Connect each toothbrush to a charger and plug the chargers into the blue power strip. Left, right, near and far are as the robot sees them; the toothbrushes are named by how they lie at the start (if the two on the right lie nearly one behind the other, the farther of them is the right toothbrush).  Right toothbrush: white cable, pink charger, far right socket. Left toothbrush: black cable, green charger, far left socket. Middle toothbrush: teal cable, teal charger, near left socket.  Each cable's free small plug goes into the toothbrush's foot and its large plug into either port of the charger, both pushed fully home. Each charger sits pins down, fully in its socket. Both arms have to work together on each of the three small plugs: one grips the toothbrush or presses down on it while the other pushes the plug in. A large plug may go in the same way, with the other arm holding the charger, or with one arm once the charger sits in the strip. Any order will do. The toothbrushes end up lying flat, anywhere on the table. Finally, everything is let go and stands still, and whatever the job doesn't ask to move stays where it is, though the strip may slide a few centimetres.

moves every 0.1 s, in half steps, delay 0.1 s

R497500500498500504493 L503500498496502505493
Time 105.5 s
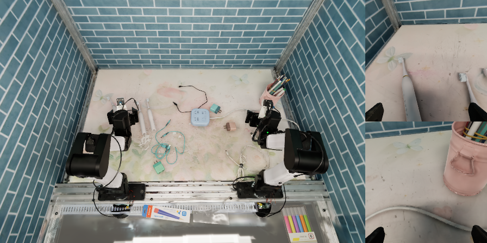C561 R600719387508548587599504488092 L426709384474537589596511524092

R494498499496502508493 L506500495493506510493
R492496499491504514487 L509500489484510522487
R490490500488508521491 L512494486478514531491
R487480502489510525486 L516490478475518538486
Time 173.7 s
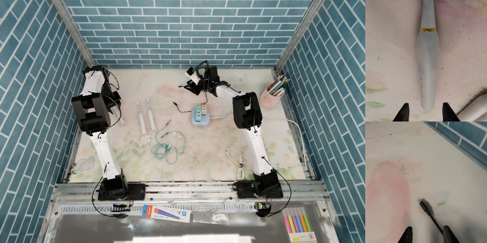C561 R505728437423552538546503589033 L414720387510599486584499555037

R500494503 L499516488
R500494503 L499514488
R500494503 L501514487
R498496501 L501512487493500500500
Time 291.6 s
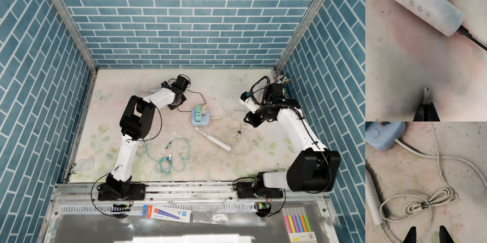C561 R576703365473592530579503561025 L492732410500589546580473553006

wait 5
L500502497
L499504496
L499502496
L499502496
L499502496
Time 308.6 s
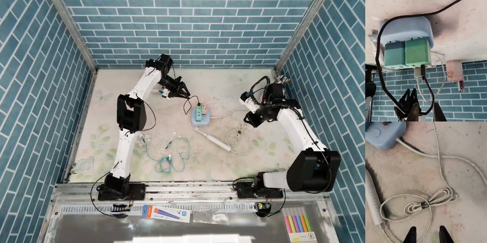C561 R576703365473592530579503561025 L509701394575564484525495597017

L487468451534540513505
L481462447537542513506
L477444448540542511500
L471434447543542508500
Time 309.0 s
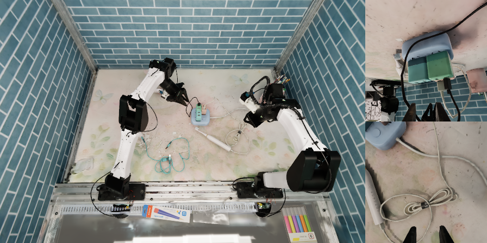C561 R576703365473592530579503561025 L507705387563574477544491589023

L474426450545544507500
L475430451542546507500
L478438452540548508500
L475450449536548509500
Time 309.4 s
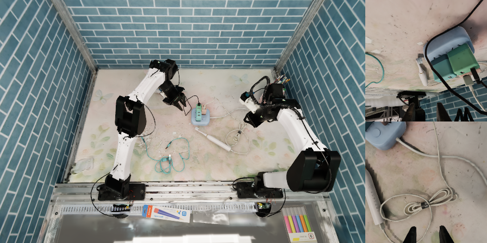C561 R576703365473592530579503561025 L502703379550583476564483575024

L475454449533548508500
L475456451533548508500
L475458454532550507500
L475464454530550508500
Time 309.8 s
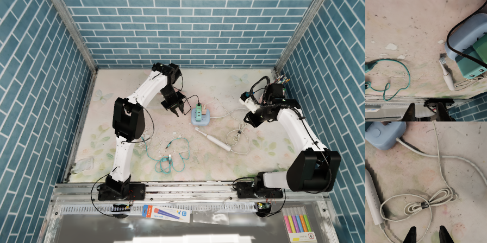C561 R576703365473592530579503561025 L498704371535590474582484555024

L476468456529550506500
L477474455527552507500
L479478461526552506500
L482482464525552504500
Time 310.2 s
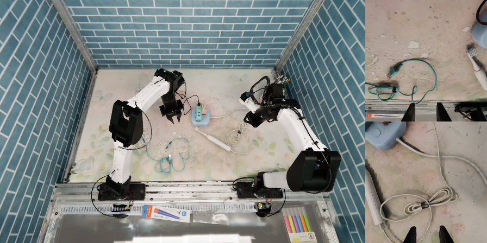C561 R576703365473592530579503561025 L493706362518595473594490531024

L483488466524552505500
L483492466521552505500
L484494467521552505500
L484496467518552504500
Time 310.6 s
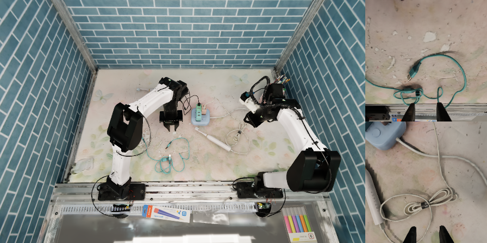C561 R576703365473592530579503561025 L489710354502596474600499504024

L485498469517550503500
L487498472514550502500
L490498475512550503500
L499486491510536497500
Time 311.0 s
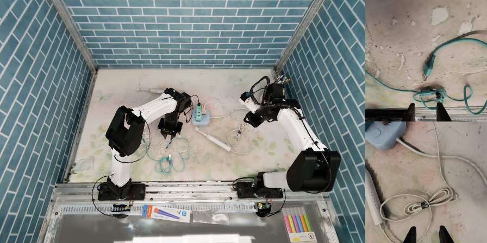C561 R576703365473592530579503561025 L484716346486596476597509478024

L501484494509536499500
L500486497507536500500
L502484496504528499500
L503488498503526498500
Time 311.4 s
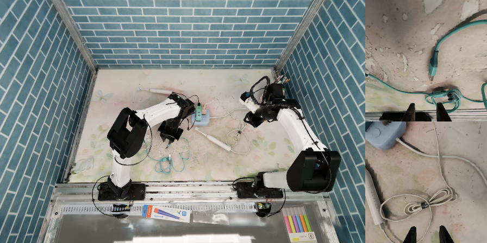C561 R576703365473592530579503561025 L483718343475595480590515459024

L504492499502522499500
L504494499500516497500
L507498500501508494500
L508502501500504493500
